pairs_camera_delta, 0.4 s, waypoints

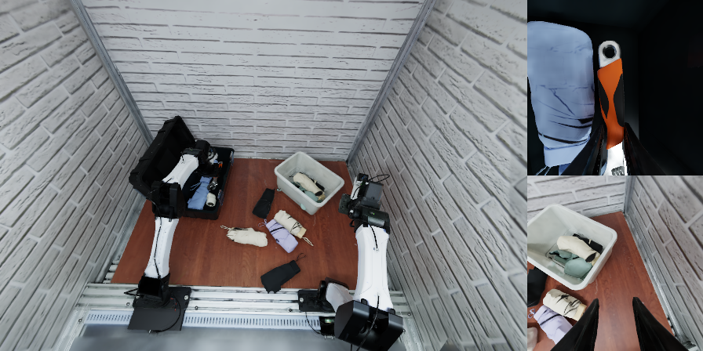R 330 104 782, 18 -5 98, 96 23 -16, 45. L -259 -2 1102, 23 35 91, 97 0 -25, 24. Camera 915, 3 -63 -78

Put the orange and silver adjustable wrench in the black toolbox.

R: position x=+0 y=+0 z=+0 grip=+1 | L: position x=+10 y=+9 z=+19 rotation rx=-0.8 ry=+0.2 rz=-0.8 grip=-24
